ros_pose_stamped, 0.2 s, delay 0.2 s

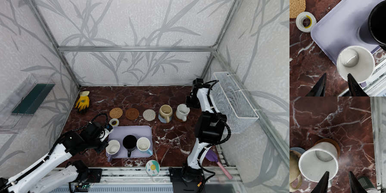R 399 -389 141, 17 -8 -98, -25 -97 4, 38. L 152 182 128, 32 -24 -92, -63 -77 -2, 39. Camera -117 -56 883, 64 0 -77, 0 -100 0
right_pose: {position: {x: 0.3985, y: -0.3888, z: 0.1413}, orientation: {x: 0.988, y: -0.122, z: 0.090, w: 0.030}}
right_gripper: {position: 0.0378}
left_pose: {position: {x: 0.1520, y: 0.1822, z: 0.1276}, orientation: {x: 0.921, y: -0.331, z: 0.195, w: 0.060}}
left_gripper: {position: 0.0393}

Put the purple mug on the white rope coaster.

right_gripper: {position: 0.0381}
left_pose: {position: {x: 0.1637, y: 0.1724, z: 0.1183}, orientation: {x: 0.915, y: -0.333, z: 0.217, w: 0.067}}
left_gripper: {position: 0.0382}
